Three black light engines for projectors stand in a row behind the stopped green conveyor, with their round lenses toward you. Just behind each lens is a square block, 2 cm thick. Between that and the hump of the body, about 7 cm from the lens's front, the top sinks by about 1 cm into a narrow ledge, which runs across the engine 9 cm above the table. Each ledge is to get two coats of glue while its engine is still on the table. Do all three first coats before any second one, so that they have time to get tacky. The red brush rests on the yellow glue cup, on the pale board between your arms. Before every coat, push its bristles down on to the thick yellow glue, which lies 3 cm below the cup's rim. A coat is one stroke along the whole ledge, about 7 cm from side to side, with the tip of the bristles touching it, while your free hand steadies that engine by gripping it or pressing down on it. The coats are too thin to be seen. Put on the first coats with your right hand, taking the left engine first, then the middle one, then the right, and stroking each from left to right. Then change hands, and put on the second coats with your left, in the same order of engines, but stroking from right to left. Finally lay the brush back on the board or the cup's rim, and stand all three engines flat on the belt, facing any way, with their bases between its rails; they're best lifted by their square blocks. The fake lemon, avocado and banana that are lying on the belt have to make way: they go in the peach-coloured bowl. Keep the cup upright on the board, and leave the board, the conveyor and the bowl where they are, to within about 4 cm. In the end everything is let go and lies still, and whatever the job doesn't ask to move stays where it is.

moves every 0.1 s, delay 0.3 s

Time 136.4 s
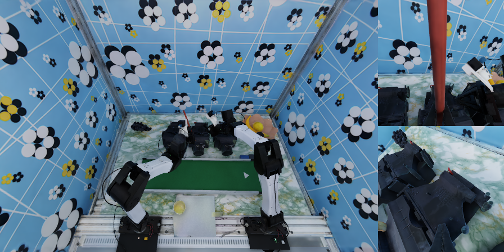C551 R526705409431563537565532569000 L501675393529511595594477474008

R500525489492500496500 L490492496498498505493
R500525489492500496500 L495480496499499504493
R500517490494500498500 L497458495
R500509491495500500500 L498440497
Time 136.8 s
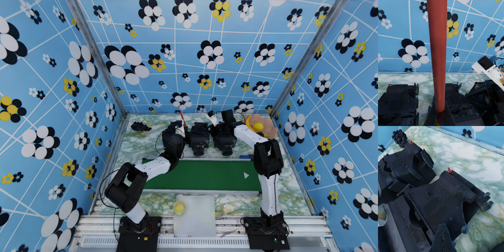C551 R526705409431563537565532569000 L496677393525514596595479478008

R500500492497500502500 L501438481502506503493
R500490493498500503500 L501448463500512506493
R500480494499500505500 L503476439497520510493
R501471495500500507500 L509497424496527512493
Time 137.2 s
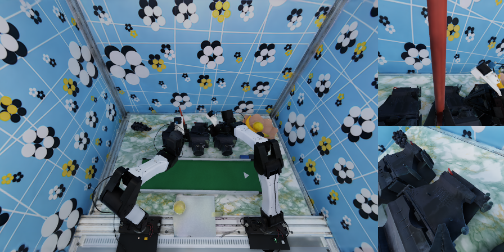C551 R526705409431562537565531569000 L495664393525513596595479478008

R501461496502500509500 L512517415494531514493
R501452498504500510500 L516524412493533515493
R517449499505500510500 L518522411494534515493
R534446501507501510500 L516520410494534515493
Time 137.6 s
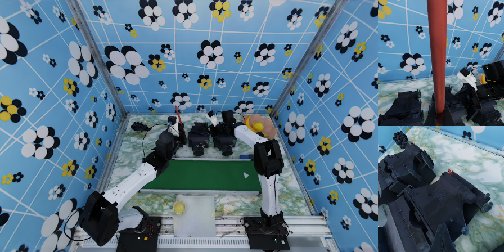C551 R526705409430561537565532569000 L492655373539513591592485463008

R559448503507503508500 L514522410494534515493
R574451504509503507500 L512526409494534516493
R576455503509501505500 L511530409493534516493
R572461499509499504500 L509531408493534517493
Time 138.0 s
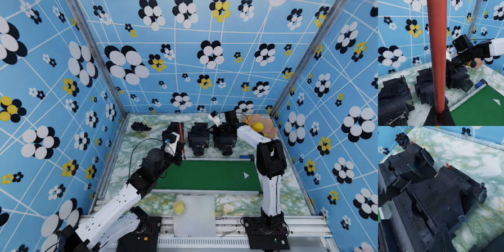C551 R535704408430561537566538565000 L495656347563519575577492437008

R555469497508497503500 L506532413493532517493
R541473496508496501500 L503533418494529516493
R521477498508495500500 L500539438495521514493
R504480499508495500500 L496542458498513511493
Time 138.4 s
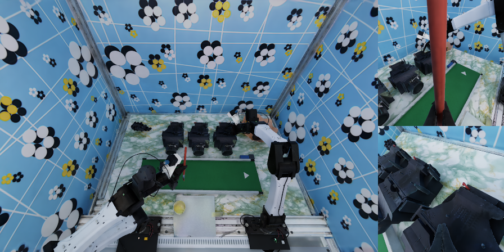C551 R563703409433561542571538558000 L498659319582527550553497415008

R497477502508495501500 L494547482498505509493
R496476504508496502500 L494545494499500506493
R496476505508497503500 L496532499499499503493
R496475505507498503500 L498520499
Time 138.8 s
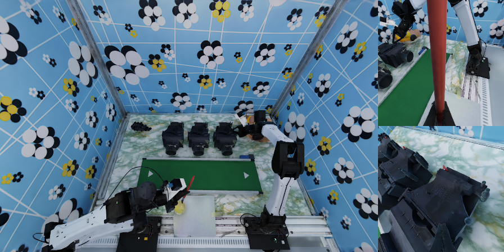C551 R569705407434563540572537559000 L499671301588537530532499405007

R496475505507498503500 L500504499
R496475505507498503500 L501497498501501497493
R496476505507498503500 L501494498501501497493
R497477505507498503500 L501495498
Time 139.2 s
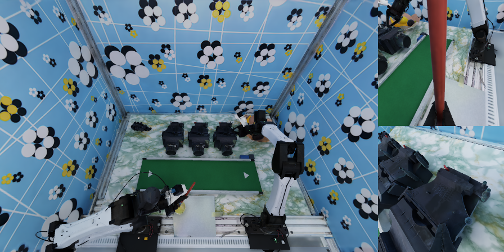C551 R569705407434564540571536560000 L498682301585542531534499406007

R498479505506499502500 L500496498
R499482504505499501500 L500496497
R500486503504500500500 L500497497
R501493502 L500498498
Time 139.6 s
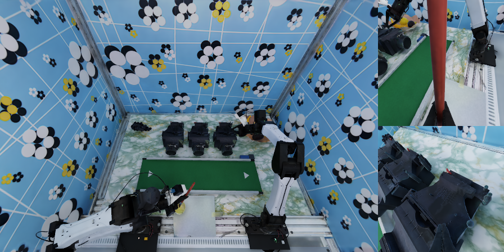C551 R568702408432561541570536562000 L498681301586541531534499406007

hold
R501504500
R501505499
R501505499
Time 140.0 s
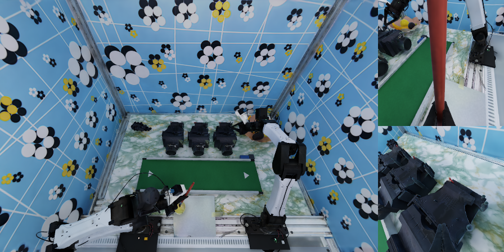C551 R568698409431559543569534564000 L498681301586540531534500406007

R501505499
R501505499
R501505499
R501505499
R501505499
R501504499
R501504499
R501503500
R501503500
R501503500
R501503500
R501502500
R501502500
R501502500
L502503501500500501493
L503505501499500502493
L504508502499500504493
L505509502498500504493
L506510502498500504493
L506508502499500503493
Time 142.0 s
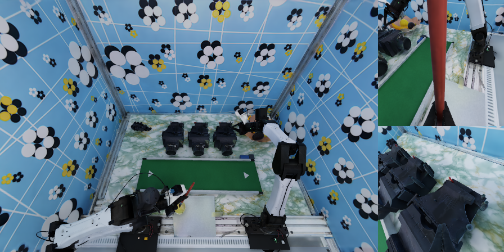C551 R568698409432559543569534564000 L498681301586541531534499406007

L506508502499500503493
L505508502499500503493
L505509502499500503493
L505510502499500503493
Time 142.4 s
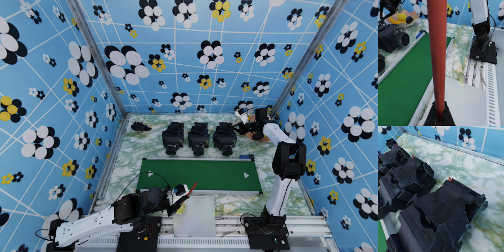C551 R568698409432559543569534564000 L499684302584545530534499406007

L505511502499500503493
L504511502499500503493
L504512502499500504493
L504514502499500504493
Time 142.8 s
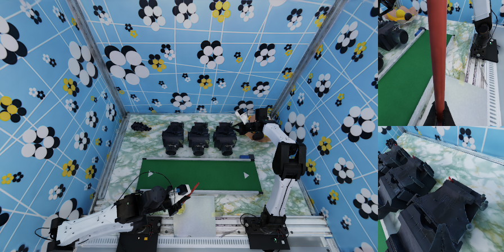C551 R568698408432559543569534564000 L501685302583547529534499406007

L504516502498500505493
L503514502499500504493
L503514502499500504493
L503514501499500504493
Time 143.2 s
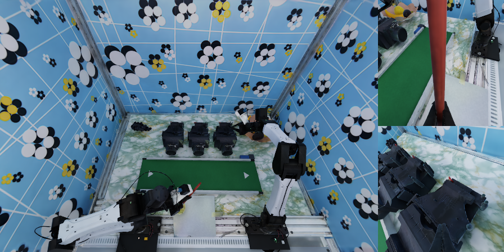C551 R568698408432559543569534564000 L502687302582550529534499406007

L503516501499500504493
L502515502499500504493
L502515502499500504493
L503515502499500504493
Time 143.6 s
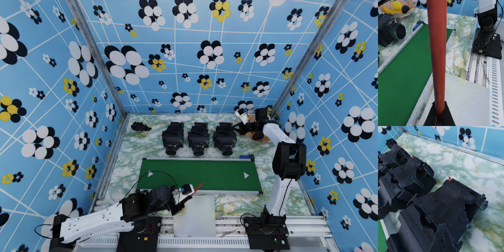C551 R568698408432559543569534564000 L503689303580552528534499406007

L503516501499500504493
L502515501499500504493
L501515501499500504493
L502515501499500504493
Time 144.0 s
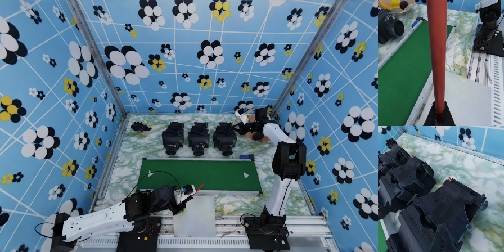C551 R568698408432559543569534564000 L504692303579555528534499406007

L502517501499500504493
L501516501499500504493
L500515501499500503493
L499514501499500503493
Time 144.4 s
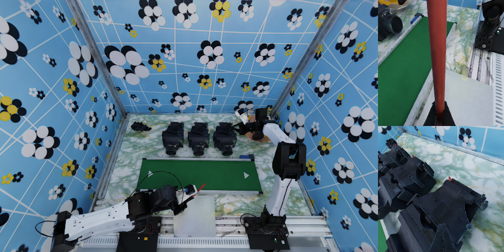C551 R568698408432559543569534564000 L504694303578557527534499406007

L499516500499500504493
L499515500499500504493
L499516500499500504493
L499516500499500504493
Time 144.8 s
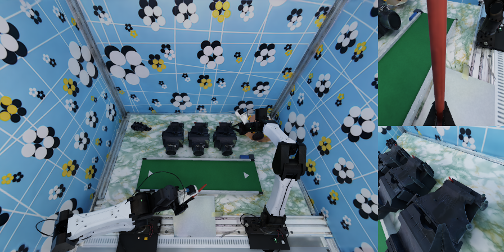C551 R568698408432559543569534564000 L505696303577558527534499406007

L500500500500500500493
hold
hold
hold
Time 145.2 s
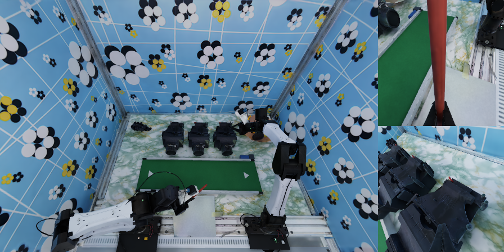C551 R568699408432559543569534564000 L505697303576559527534499406007

L498494499
L496486499
L494473498
L493463498
L494454499
L494451500499499503493
L505457517499494501493
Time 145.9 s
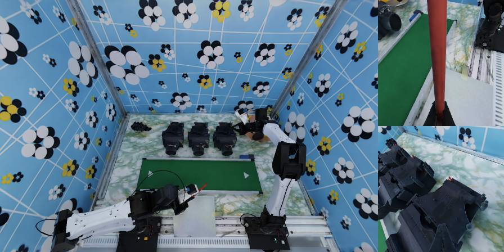C551 R568699408432559543569534564000 L505689303577557527534499406007

L516467534500489499493
L527478552501483495493
L534478564502480490493
R500506500499500499500 L540467570505478484493
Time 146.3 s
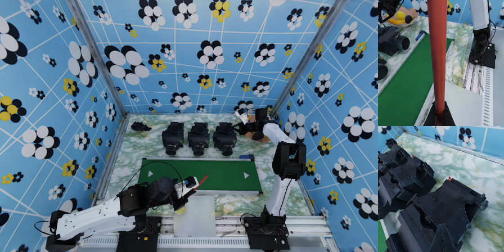C551 R568699408432559543569534564000 L507671307579553531537499407007

R500513500498500497500 L543457573507477480493
R500519500497500495500 L544451574509476478493
R500523500497500494500 L543451577510476477493
R499520500499499495500 L542457579510475477493
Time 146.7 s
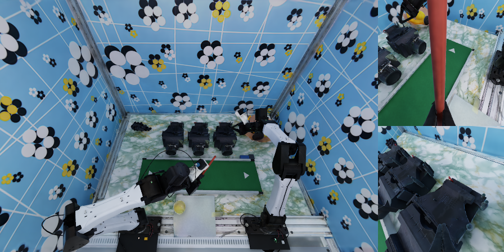C551 R568700409432560542570534563000 L519670326572551546555497416007

R497516500500499496500 L540463580510474478493
R497514499500498497500 L539468580509474478493
R497518496498499497500 L537470581509474478493
R497521493495499498500 L534475581509473478493
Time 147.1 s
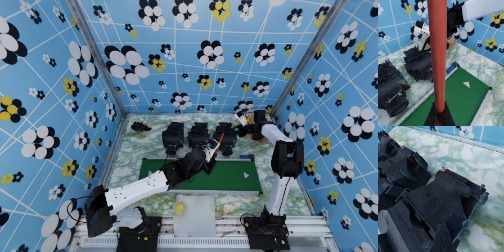C551 R569705409434563541571534561000 L535663348567536565571492430007

R497525489493499498500 L533479581509473478493
R497524489492499498500 L529487574509475480493
R497524489492499498500 L524493569508476481493
R497524489492499498500 L512507550506482486493
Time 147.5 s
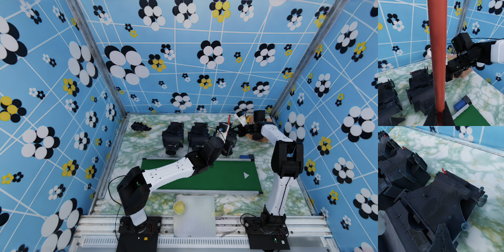C551 R569705409434563542571532562000 L551660372554521581584483448007

R497524489492499498500 L503517535504487490493
R497524488492499498500 L495525520503491494493
R497524489492500498500 L494526513502494495493
R497524489492500498500 L493526510502496497493
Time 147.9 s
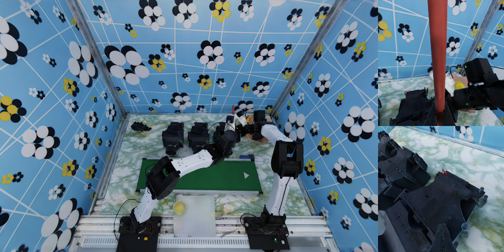C551 R569705409434562542571532563000 L561664388541510591589474462007

R497524488491500498500 L493528508
R498523488491500497500 L494523508
R498524488491500497500 L494517507
R498524488491500497500 L494512507
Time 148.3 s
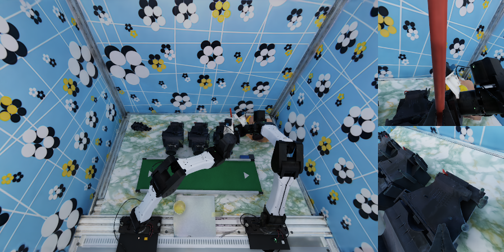C551 R569705409434562543570532563000 L561669389538506592589471465007

R498524488491500497500 L494511507
R498524488491500497500 L494513507
R498523488491500497500 L494514507
R498523488491500497500 L495513506
